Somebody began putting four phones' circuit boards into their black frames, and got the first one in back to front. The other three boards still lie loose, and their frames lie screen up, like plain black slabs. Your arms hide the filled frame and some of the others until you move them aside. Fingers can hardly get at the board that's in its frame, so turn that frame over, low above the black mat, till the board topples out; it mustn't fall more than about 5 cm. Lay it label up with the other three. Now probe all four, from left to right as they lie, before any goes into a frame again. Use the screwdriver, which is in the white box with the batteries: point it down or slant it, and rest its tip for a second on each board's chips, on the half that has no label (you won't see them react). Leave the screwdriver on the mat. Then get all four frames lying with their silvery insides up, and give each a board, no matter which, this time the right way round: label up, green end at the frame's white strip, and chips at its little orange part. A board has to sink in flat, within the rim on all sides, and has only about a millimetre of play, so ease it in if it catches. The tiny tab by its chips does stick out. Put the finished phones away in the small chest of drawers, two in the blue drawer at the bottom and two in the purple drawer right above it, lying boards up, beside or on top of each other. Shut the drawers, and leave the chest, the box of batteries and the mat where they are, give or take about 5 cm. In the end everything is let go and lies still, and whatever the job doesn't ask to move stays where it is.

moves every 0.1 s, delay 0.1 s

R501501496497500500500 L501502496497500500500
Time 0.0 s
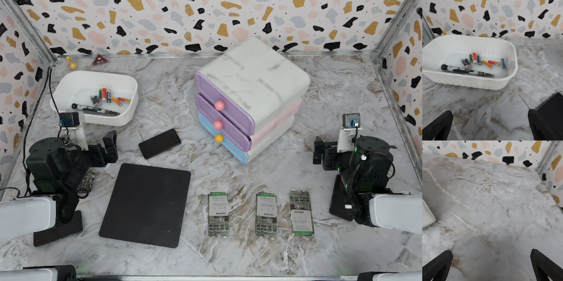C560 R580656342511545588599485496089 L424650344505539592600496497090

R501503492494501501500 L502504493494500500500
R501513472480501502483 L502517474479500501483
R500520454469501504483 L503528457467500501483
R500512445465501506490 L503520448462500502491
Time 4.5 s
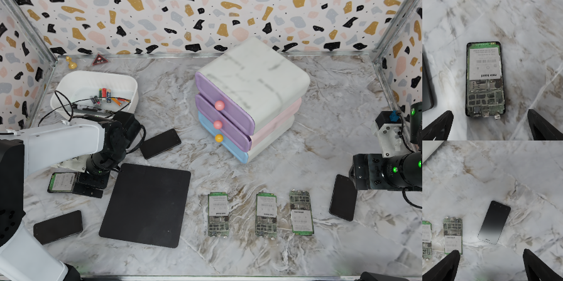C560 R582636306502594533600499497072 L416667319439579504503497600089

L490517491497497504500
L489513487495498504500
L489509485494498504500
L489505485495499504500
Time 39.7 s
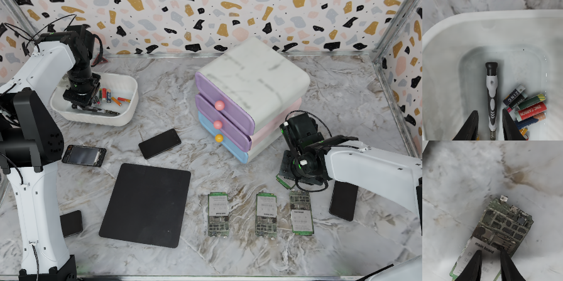C560 R555671323511595530596498471020 L404663376470595510521496598027

R513501506 L500510501500499501500
R518501509 L500515501
R524501513 L500518501499499501500
R530501515 L500520500498499501500
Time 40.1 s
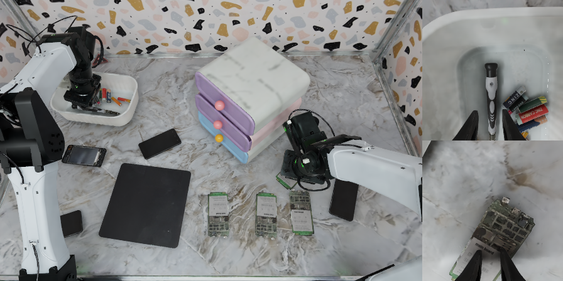C560 R556671325508595530596501473020 L404665376470595509520497598027

R532501515 L500520500
R531501513 L501518500498499501500
R531501512 L501514500
R532503511499501497500 L501511500
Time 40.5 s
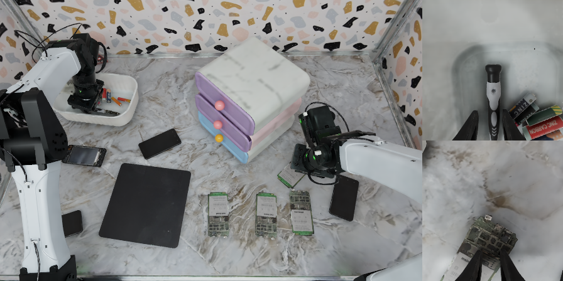C560 R563671329507595531596502472020 L403671376469595506520500598027

R532503509498501497500 L502508501
R530502506497501497500 L502505501
R529501504496502496500 L502505500
R524494499495502496500 L502505499
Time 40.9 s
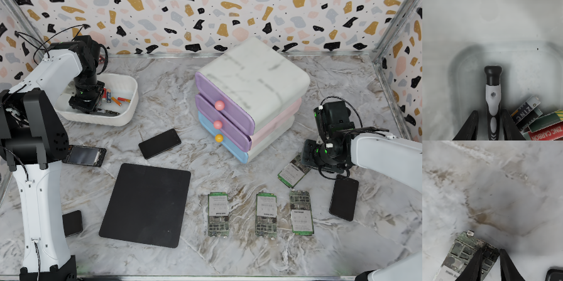C560 R569671331507595530596502473020 L403671376469595506519500598027

R519487496495502496500 L502505499
R514478496496502497500 L502505499
R508470499 L502505499
R504466507503501500500 L502505499
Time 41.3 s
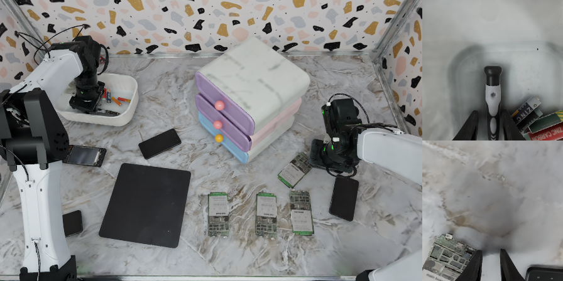C560 R573670330511596525596497472020 L403671376467594507519500598027

R503465511506501501500 L502504499
R503471510506501501500 L502504499
R503477508505501501500 L502504499
R503481506504501501500 L502504499
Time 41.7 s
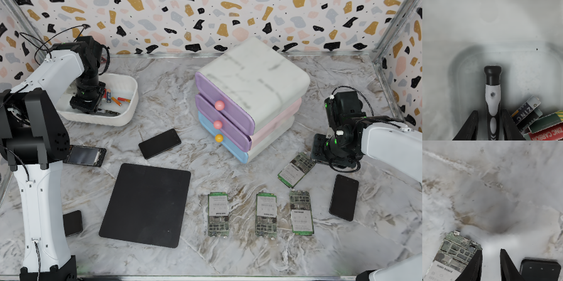C560 R573666331511596527596497472020 L403671376466594507520500598027

R503482506504502501500 L502505499
R503482506504502501500 L502504499
R502482506504502501500 L502504499
R502483506504501501500 L503504499
R501489504 L503504499
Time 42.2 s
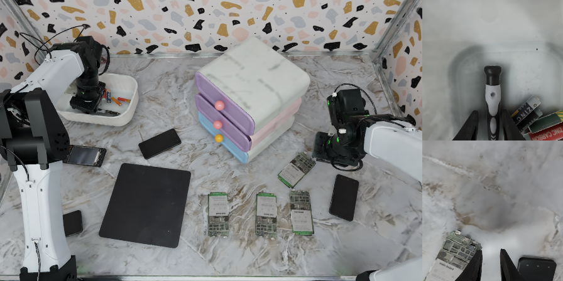C560 R574662333511595529596498471020 L403671376466594507520500598027

R500496501 L502504499
L502504499
R499502499 L502504499
L502504499
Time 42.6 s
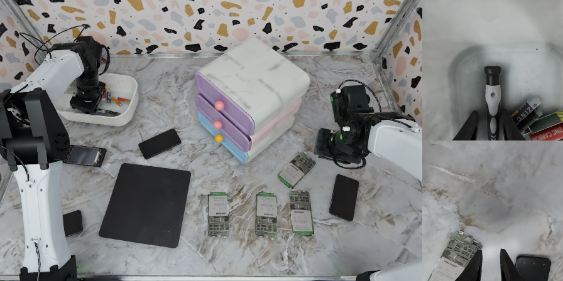C560 R574661333511595530596498471020 L403671376466594507520500598027

L502504499
L502504499
L502504499
L503504499
L503504499
L502504499
R500499499505505497500 L498504495499500498473
R502496497510510493500 L495504492499500498473
R498496482517519487540 L497504493499500497487
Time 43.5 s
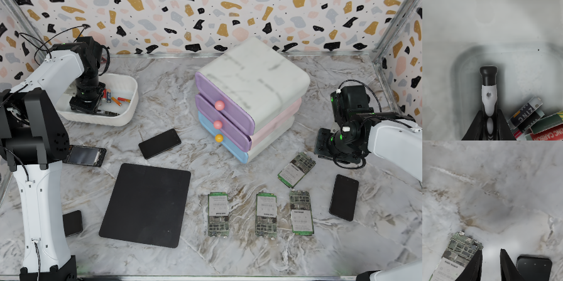C560 R574661333512594531595498469020 L403671376466594507519500598014

R492493469522526483540 L499505494498500497487
R482494466525530481528 L499503494497500497487
R479494470528534481507 L499501494498500496490
R475498485527533484500 L499494494499500496490
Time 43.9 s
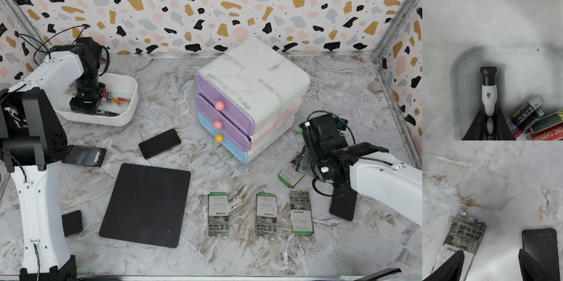C560 R564661322532583545587492452065 L403671376466594508519499598014

R474503493526532487500 L500487493500500496490
R480510501521527492500 L500474493501501495490
R482510508519521496500 L500461492503501495490
R494508505514514497500 L500447494506501495490
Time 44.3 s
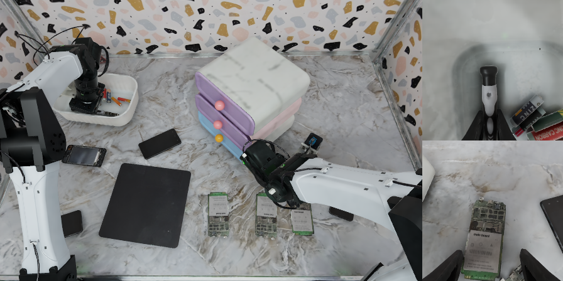C560 R552666322548572550574497433065 L404671375468594507519499598014

R502508501508508496500 L498433496509500496490
R506503498505505496500 L497428500511500497490
R505501498503502495500 L496431501512500498490
R506500498502501494500 L496443502510501498490
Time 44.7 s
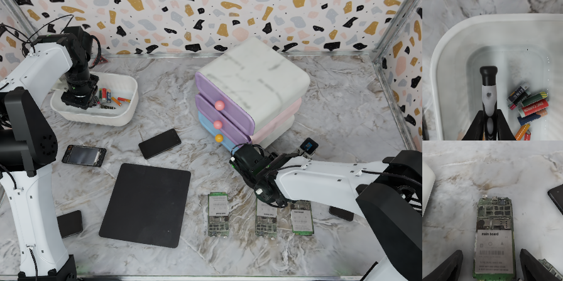C560 R551668323550571550569503428065 L404658374470595513519492598014

R506500497501501494500 L496451503509501499490
R506500497501500494500 L496461503508501499490
R506500497501500494500 L496466503507501499490
R505500497501500494500 L496468502506501499490
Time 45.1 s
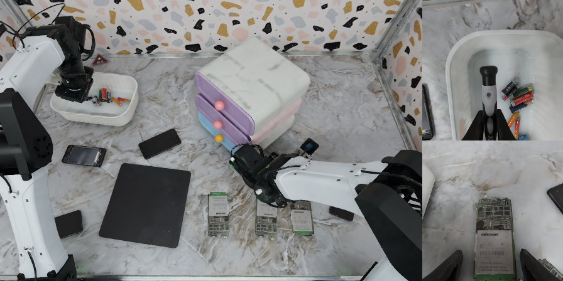C560 R551668323551570551569503427065 L404654374471594516519489598014

R505501497500500495500 L495469502506501500490
R505501497499500497500 L495469502506501500490
R504500498 L495469503506501500490
R502500498 L496472503506500500490
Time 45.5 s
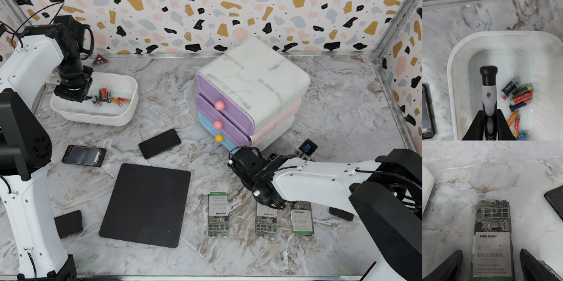C560 R552668323553568551569501427065 L404652374471594517519489598014

R502501498 L498480502504500500490
R502500499 L500493500
R501500499 L501503499
L501507499
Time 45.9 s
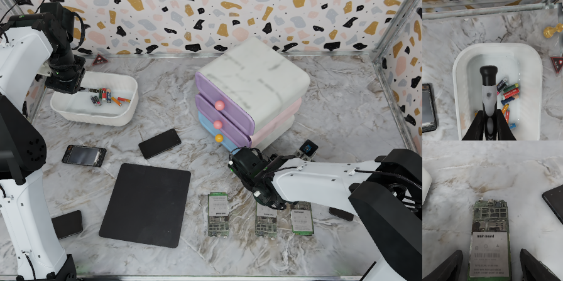C560 R553668322554568551569500427065 L403644375471593522519483597014

L501506500
L500506501
L500506501
L500506501
L500506501
L500506501
L500505501
L500505501
L500502501
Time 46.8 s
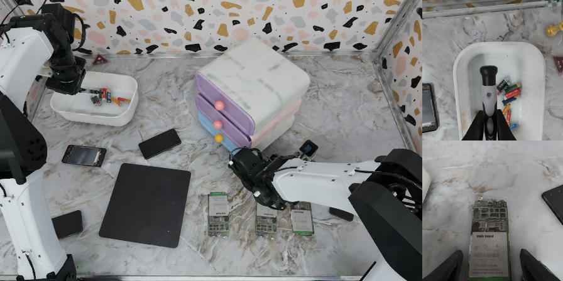C560 R553668322554568550569500427065 L403645375471594521519484597014

hold
hold
hold
hold
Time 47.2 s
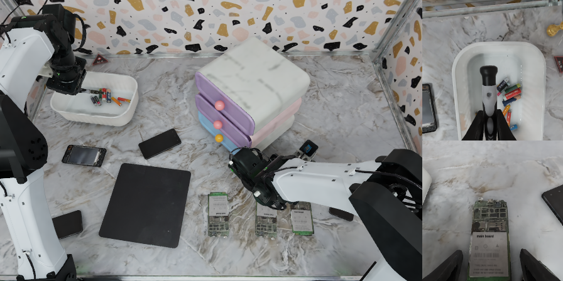C560 R553668322554567551569500427065 L403646375471594521519484597014

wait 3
R500501497
R500502494
R500504497500501500500
R499506501
R498509504
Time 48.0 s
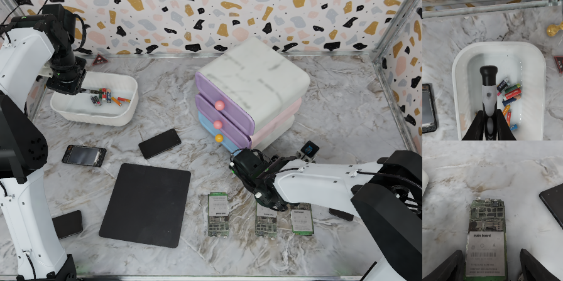C560 R553668321554568550569499427065 L403646375471594521519484597014

R497512505501502501500
R498513505
R498512503
R498509503
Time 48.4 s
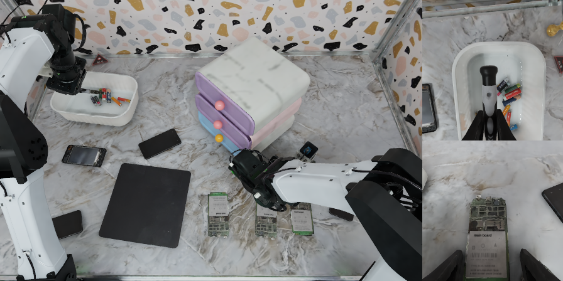C560 R553670321554568550569499427065 L403646375471594521519484597014

R498508503
R498508502
R499508501
R499508501
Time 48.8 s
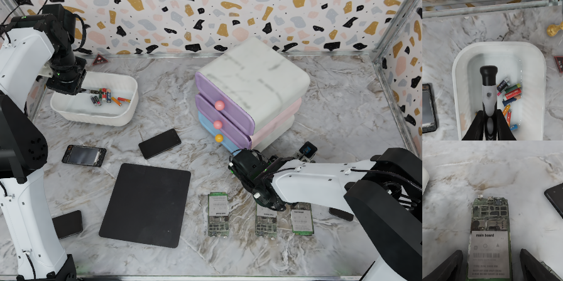C560 R553670322553568551569500427065 L403646375471594521519484597014

R499506501
R499502502
R498501502
R499501501
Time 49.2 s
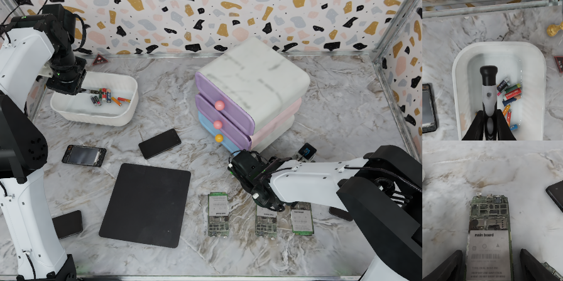C560 R553671322554568550568501427065 L403646375471594521519484597014

hold
hold
hold
R500500496500499500476
R500500492500499500476
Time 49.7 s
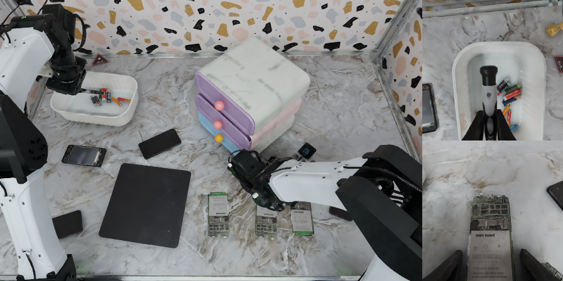C560 R552671322554567551568501426055 L403646375471594521519484597014

R500501492499499500487
R502500493499500499492
R502499493499500500460
R502498493499500500460
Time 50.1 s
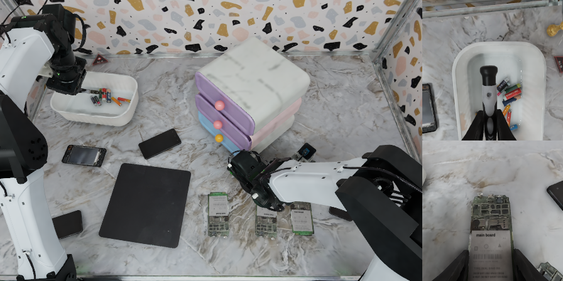C560 R552671322554567551568501427050 L403646375471594521519484597014

R503493492499500499460
R503488492498500499490
R505479492499499499490
R505470494500498501490
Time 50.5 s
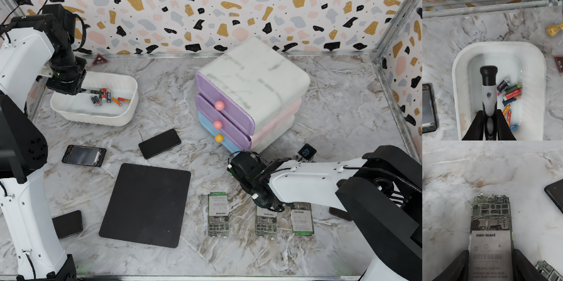C560 R553671321555568550567500426050 L403646375471594521519484597014

R509466502505495505490
R515468507508491507490
R528479514508488504490
R534487524508485502490
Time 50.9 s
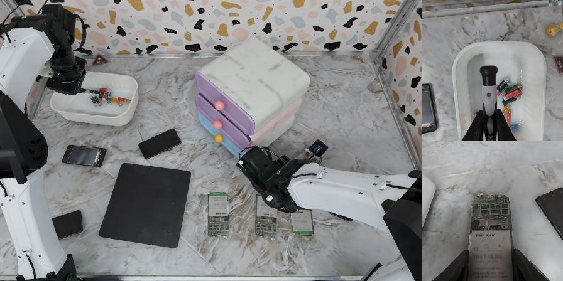C560 R558663321548569555570507429050 L403646375471594521519484597014

R529496528505486499490
R521500530503486497490
R508504524502489496490
R504511514501492496490
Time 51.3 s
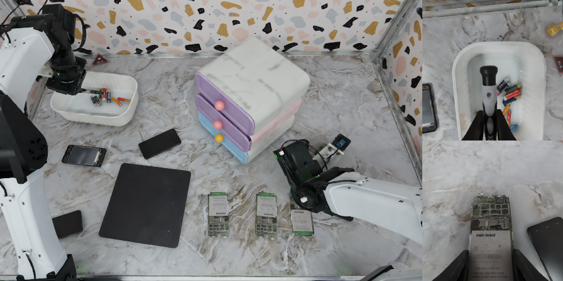C560 R568665326545568558575506434050 L403646375471594521519484597014

R502515505500495496490
R503514500500497497490
R503507500501498499490
R503503500501499499490
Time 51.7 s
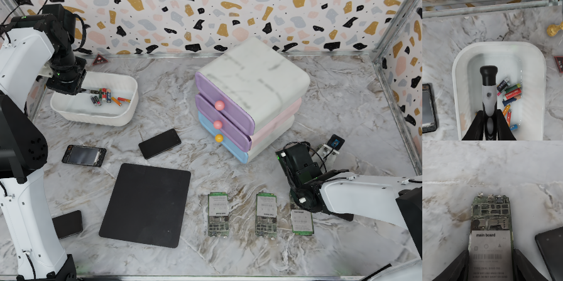C560 R569671326545568557579500438050 L403646375471594521519484597014

R502499501
R502499500
R502499500
R502499500
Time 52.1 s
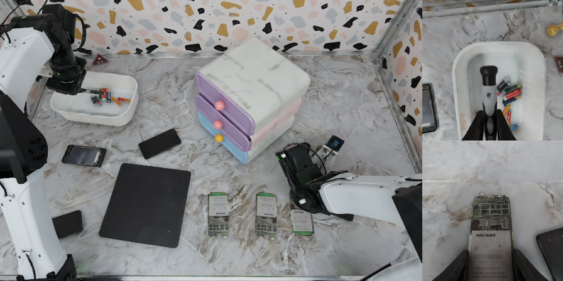C560 R569671327545568558579501438050 L403646375471594521519484597014

R502498500
R502499500
R502499500
R502499500
R502498500
R502498500
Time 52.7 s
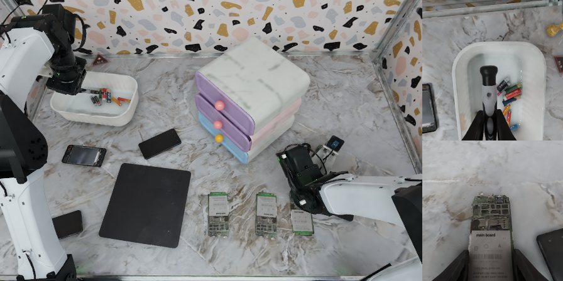C560 R569671327545568558579501439050 L403646375471594521519484597014

R502498499
R501498499
R501498499
R498499497500500500525 L504499501503502501490
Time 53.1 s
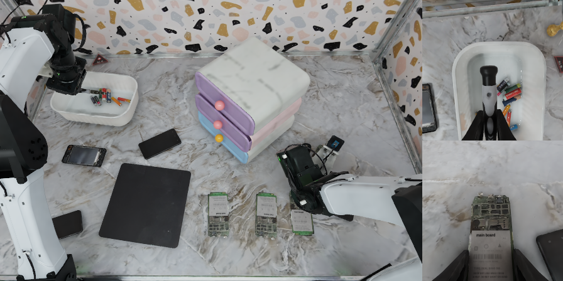C560 R569671327545568559579501439050 L403646375471594521519484597014

R495498495500500500525 L508498502506504502490
R495497495500500500522 L518491502514508505490
R497496497 L526475507523512508490
R497492496499500500500 L542462499529518512490
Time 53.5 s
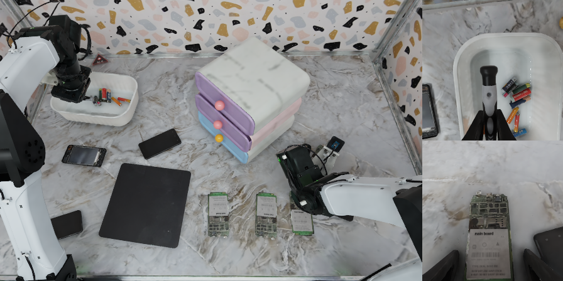C560 R569671326545568558579499439073 L406651371471593522524485596014

R498488495498500499500 L551457494533521514490
R503482487494500500500 L558463479531524515490
R506479481491500502500 L561468473530525516490
R514477470487500507500 L562471469529525516490
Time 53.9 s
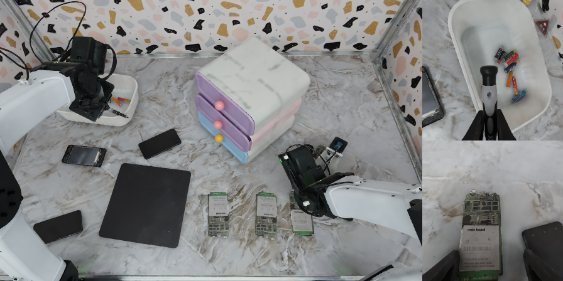C560 R571667322546570555579496439073 L426646359471582550551469580014

R521480460484501511500 L562471466529525516490
R530485448480501515500 L562471465529524515490
R534492437477500518500 L562471463529524514490
R535497432476498519500 L562471463529523513490
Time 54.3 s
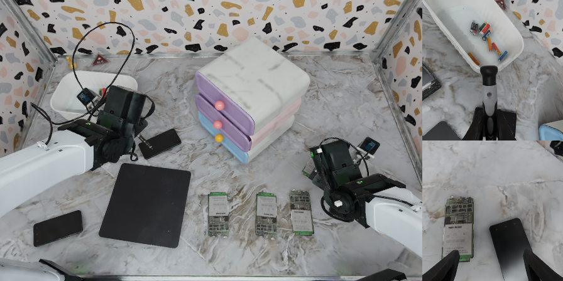C560 R583658311540580545574500433073 L449644344480566573578466552014

R531497433477496521500 L562472461529523512490
R529495439480495520500 L562472460529522510490
R529491446482493520500 L562471459529522508490
R529485459487492517500 L563470459529522506490
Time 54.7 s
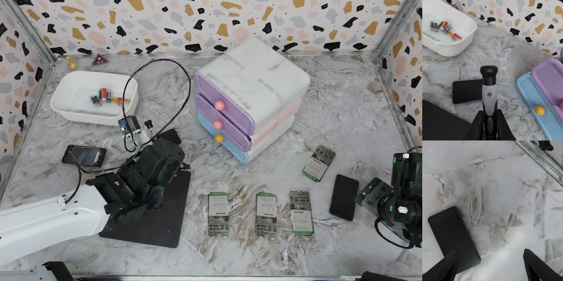C560 R598656292531591527566500425073 L470642330497549587593470521014

R529481470491491513500 L563469458528522505490
R522484483495490508500 L563473456527523506490
R517487493498491505500 L563478454525523507490
R508491501500491503500 L554486459522521508490
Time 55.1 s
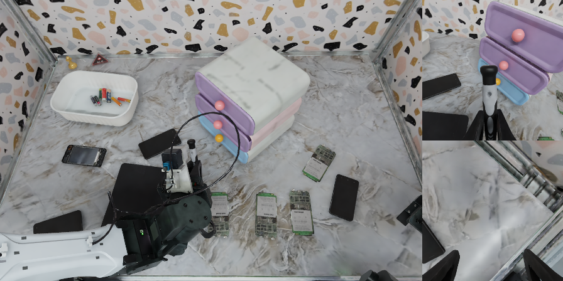C560 R611652279521597514564497423073 L496638312525527593596481480014

R502493506502493502500 L547491464519519507490
R498494508503495502500 L528501476514513506490
R498494508503496502500 L516509485510508505490
R498494508503497502500 L504511493506504504490
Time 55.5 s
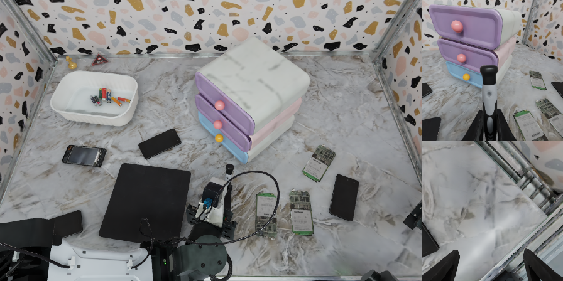C560 R612651279520597514567497426073 L509642302539520590592497461014

R499493508503498501500 L498511496504501503490
R499494507503499501500 L496503498
R499497505 L497499498
R499499503 L497495498502500497490
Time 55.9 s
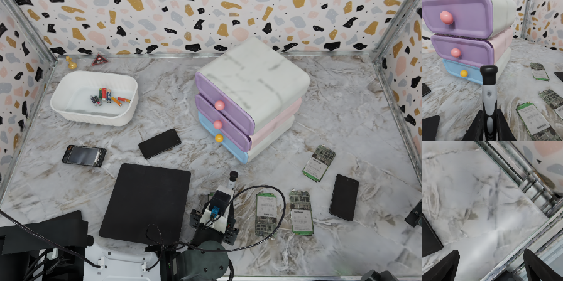C560 R612650280519597517568499427073 L509646302539520590591503460014

L497495498501500497490
L497496498501500497490
L497496498
L497496498
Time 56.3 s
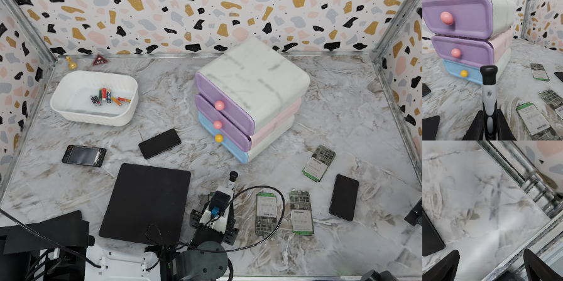C560 R612650280518597517568500427073 L509646301539519590591502460014

L498495499
L499496500
L500496500
L500497500
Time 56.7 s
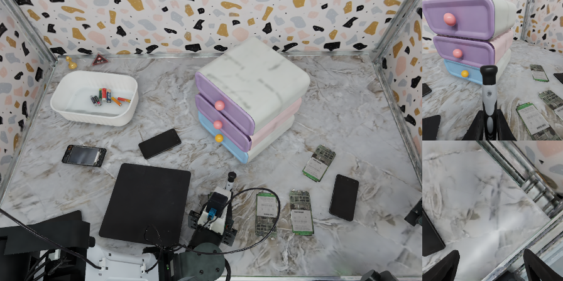C560 R612650280518597517568500427073 L508645301539518590591501460014

L500498500
hold
hold
hold
hold
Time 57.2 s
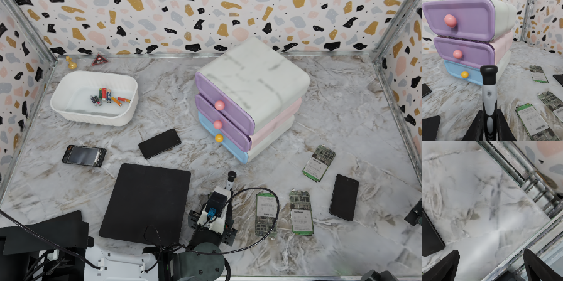C560 R612650280518597517568500427073 L508645301540518590592501460014

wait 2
L500503500
L499505499
L500509499
L501513498500500499490
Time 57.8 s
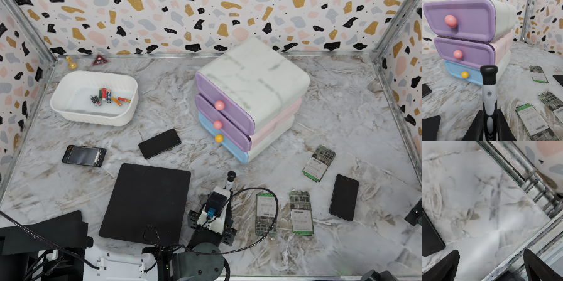C560 R612650280518597517568500427073 L508645301540518590591500460014

L501517499
L500520499
L500517500
L500514500500500501490
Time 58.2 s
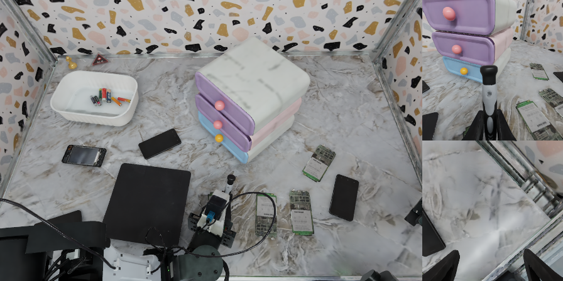C560 R612650280518597517568500427073 L508649301540517590591500459014

L500511500
L500508500
L500508500
L500508500
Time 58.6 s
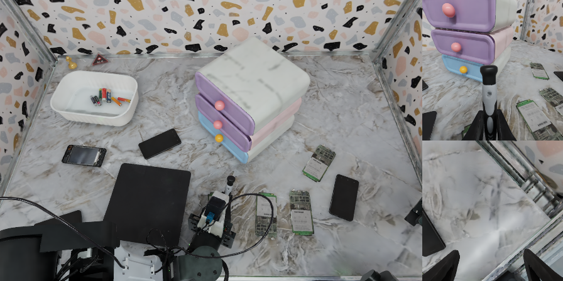C560 R612650280518597517568500427073 L508649301540517590591499459014

L500508500
L500508500
L499508500
L500508499
